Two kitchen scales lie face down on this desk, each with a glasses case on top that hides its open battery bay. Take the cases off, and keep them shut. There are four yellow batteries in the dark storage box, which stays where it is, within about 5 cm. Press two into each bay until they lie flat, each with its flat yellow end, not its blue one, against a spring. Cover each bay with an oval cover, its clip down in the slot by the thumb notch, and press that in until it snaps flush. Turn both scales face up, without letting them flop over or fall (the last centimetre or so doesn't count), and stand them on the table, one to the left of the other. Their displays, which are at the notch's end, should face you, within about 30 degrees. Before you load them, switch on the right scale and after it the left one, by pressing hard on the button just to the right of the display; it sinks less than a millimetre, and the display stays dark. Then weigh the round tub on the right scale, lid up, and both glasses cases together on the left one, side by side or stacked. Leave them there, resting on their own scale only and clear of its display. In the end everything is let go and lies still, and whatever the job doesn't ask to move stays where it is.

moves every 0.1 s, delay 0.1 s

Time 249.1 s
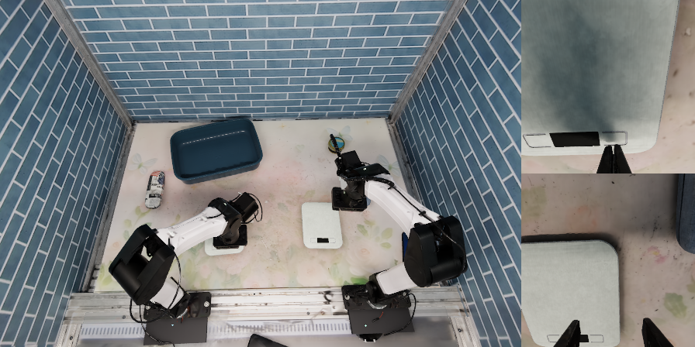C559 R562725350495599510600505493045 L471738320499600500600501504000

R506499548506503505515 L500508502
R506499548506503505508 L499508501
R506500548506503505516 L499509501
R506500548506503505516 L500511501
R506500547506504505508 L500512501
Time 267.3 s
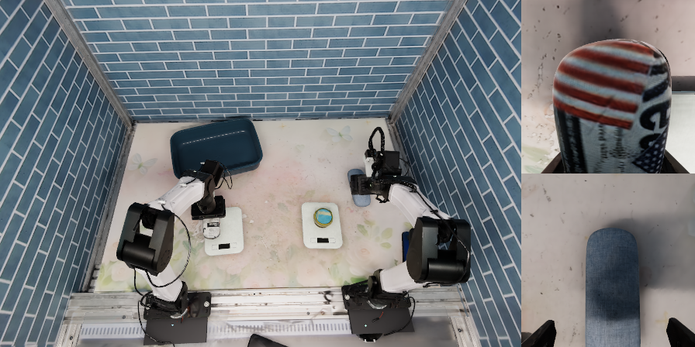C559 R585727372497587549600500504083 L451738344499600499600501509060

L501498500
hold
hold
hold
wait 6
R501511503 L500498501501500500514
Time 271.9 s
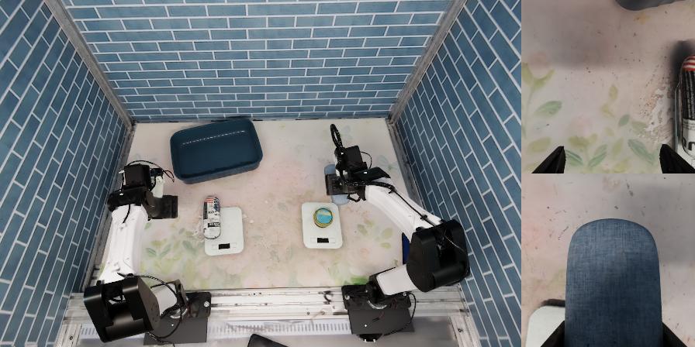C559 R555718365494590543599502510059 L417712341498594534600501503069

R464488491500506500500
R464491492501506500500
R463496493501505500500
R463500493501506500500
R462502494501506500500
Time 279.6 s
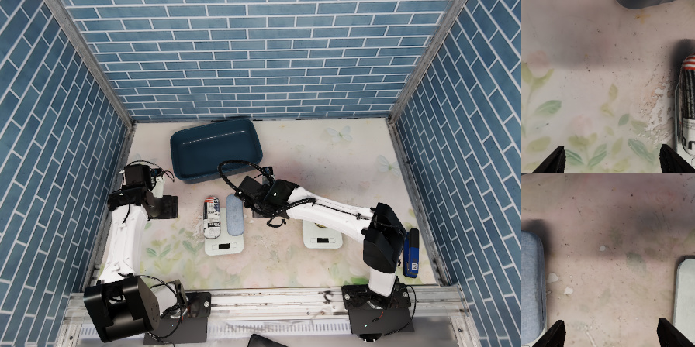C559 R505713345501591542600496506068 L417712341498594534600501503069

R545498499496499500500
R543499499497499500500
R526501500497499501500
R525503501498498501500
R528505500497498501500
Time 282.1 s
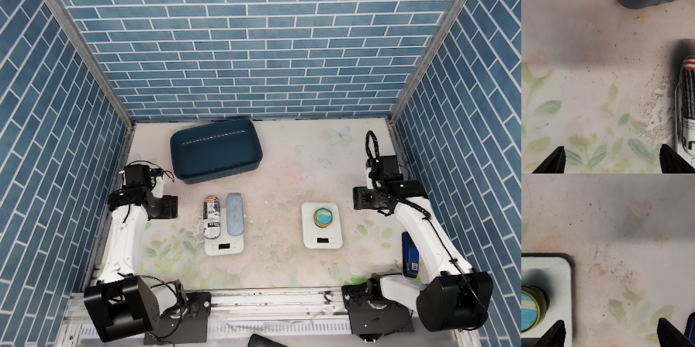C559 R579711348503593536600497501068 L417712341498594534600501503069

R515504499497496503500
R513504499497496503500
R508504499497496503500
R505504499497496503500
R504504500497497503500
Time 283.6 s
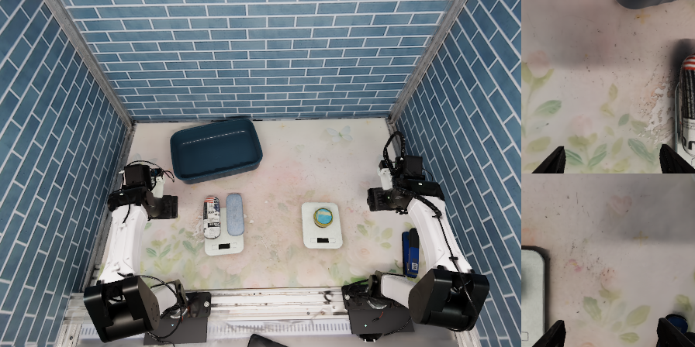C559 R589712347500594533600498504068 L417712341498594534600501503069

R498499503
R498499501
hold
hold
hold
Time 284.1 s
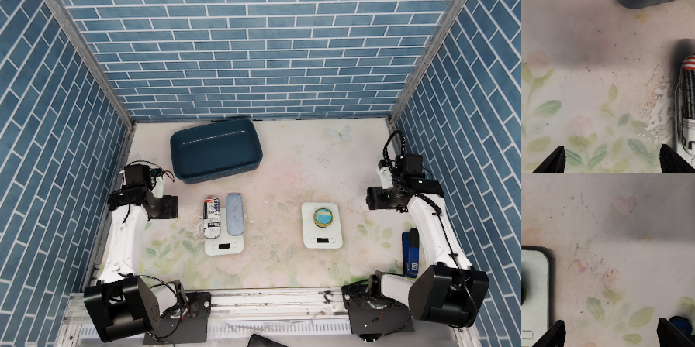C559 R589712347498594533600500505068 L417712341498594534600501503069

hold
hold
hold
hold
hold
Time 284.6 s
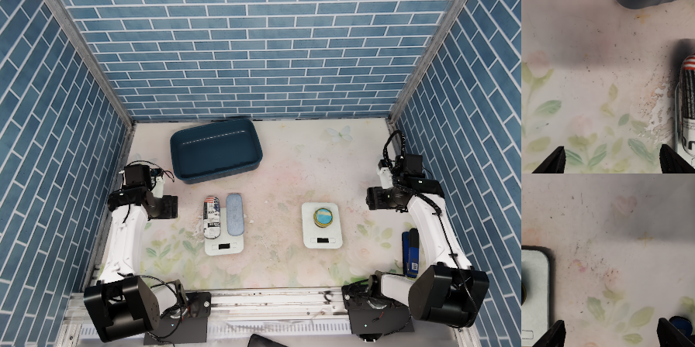C559 R589712347498594533600500505068 L417712341498594534600501503069

hold
hold
hold
hold
hold
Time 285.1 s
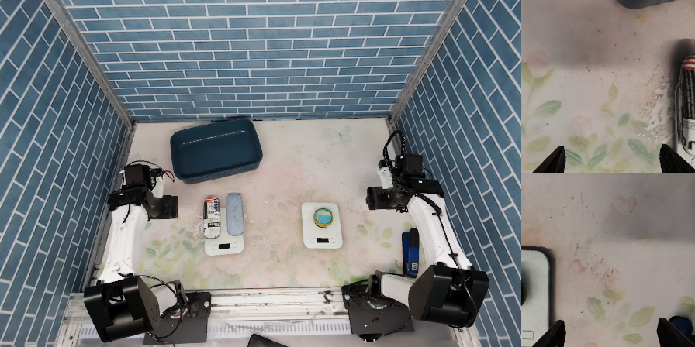C559 R589712347498594533600501504068 L417712341498594534600501503069

done
